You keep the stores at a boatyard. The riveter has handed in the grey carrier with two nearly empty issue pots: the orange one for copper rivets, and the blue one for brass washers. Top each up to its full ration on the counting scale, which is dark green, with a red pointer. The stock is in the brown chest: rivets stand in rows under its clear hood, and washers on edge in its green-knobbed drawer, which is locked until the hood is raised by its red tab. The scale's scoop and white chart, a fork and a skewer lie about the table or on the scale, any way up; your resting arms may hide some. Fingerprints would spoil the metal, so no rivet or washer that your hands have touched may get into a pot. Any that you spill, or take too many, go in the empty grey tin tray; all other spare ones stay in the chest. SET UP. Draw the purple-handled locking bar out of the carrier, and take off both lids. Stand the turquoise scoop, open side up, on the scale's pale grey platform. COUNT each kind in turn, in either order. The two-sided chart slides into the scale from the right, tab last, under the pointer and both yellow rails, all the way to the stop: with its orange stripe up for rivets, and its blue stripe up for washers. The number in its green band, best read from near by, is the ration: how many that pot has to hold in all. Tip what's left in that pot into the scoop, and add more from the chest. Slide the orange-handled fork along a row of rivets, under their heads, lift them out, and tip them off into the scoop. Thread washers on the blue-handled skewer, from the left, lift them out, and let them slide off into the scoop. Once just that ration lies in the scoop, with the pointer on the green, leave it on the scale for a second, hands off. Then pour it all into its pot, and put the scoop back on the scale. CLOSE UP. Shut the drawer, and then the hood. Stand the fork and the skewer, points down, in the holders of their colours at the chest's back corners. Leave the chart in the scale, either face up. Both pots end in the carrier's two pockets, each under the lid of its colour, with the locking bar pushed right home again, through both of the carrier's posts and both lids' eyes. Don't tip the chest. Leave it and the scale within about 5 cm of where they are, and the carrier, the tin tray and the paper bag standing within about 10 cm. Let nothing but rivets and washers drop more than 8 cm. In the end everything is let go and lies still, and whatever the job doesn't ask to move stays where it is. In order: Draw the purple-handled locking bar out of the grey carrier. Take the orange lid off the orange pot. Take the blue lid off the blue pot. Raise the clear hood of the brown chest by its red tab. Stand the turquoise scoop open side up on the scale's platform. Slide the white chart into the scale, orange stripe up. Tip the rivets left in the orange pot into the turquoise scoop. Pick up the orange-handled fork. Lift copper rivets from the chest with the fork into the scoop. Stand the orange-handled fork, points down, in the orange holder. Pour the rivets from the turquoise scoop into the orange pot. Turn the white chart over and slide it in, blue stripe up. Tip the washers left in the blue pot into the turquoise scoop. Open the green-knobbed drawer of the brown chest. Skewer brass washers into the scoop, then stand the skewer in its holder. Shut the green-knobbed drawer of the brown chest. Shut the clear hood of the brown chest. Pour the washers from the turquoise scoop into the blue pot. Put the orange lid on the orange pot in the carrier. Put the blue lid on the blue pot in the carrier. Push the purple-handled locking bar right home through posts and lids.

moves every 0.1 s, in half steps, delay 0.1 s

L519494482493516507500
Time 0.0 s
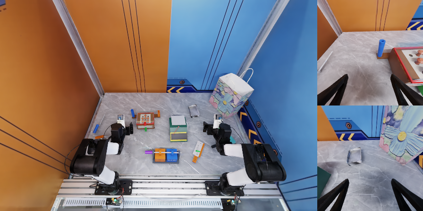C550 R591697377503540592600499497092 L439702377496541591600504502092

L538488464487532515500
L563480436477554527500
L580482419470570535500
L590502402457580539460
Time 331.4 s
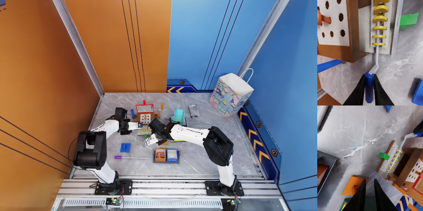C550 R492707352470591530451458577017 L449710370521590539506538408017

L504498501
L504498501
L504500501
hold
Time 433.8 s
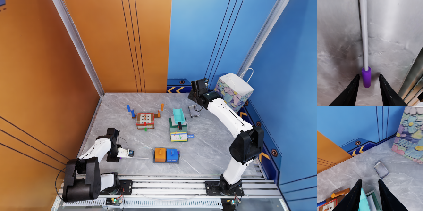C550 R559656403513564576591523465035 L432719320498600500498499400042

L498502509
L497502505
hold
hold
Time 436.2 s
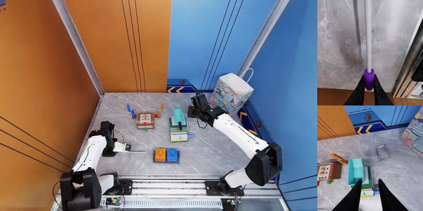C550 R550667375493574567600510499035 L429702325498600508499508400016

R438564333473420477500 L543488491487504495490
R441564330471420477500 L547500492485500495490
R448562335471424479500 L531498502493496497490
R453562338473428479500 L518492507498494498490
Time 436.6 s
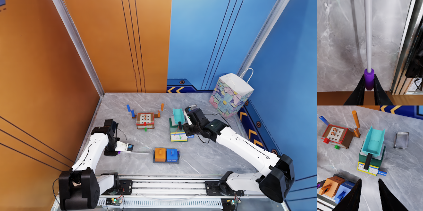C550 R540676350477583551593502538035 L435700323500600501494501400016

R467550368476442482500 L508488511502492498490
R477540395481454486500 L506488509502494500490
R494524438488472490500 L506488509
R503514463491484494500 L506488509
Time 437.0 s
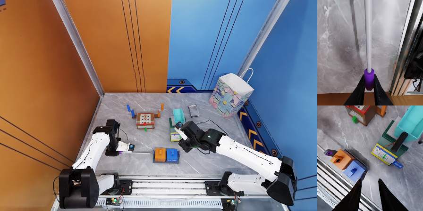C550 R533683332472589535578500563035 L436700323500600500495500400016

R505506476493492497500 L504488509
R505504483496494499500 L502492508
R503504485496494499500 L501496504
R503504485496494499500
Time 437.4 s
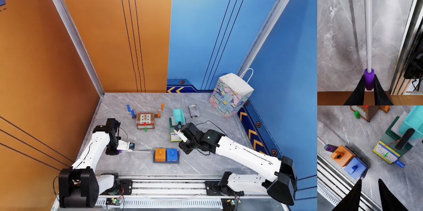C550 R533683330472590533576499565035 L436699324500600501497501400016

R504504487
R504504489
R503502493
hold
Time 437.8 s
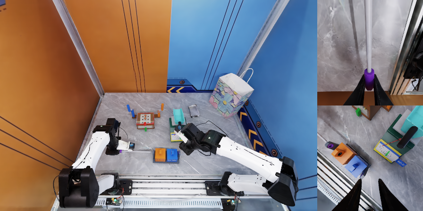C550 R533684329472591531575500567035 L436699324500600501497501400016

hold
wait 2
L508502500500502498490
L516504501499502496490
L516504501
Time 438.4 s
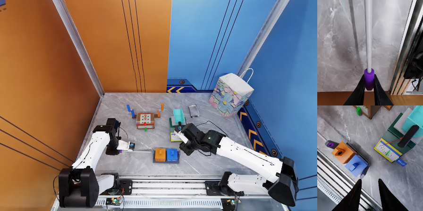C550 R533684328472591531574500567035 L437699324500600501497501400016

L509502502
hold
hold
hold
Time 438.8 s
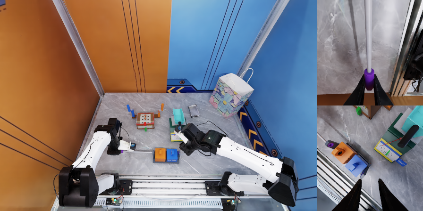C550 R533684328472591531574500567035 L438699324501600500496500400016

hold
hold
hold
hold
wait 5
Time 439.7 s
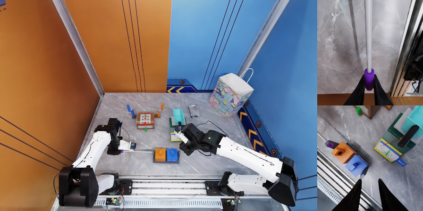C550 R533684328472591531574500567035 L438699324501600501496501400016

hold
L514500499
L526500499
L535500499
L536500499
L536500497
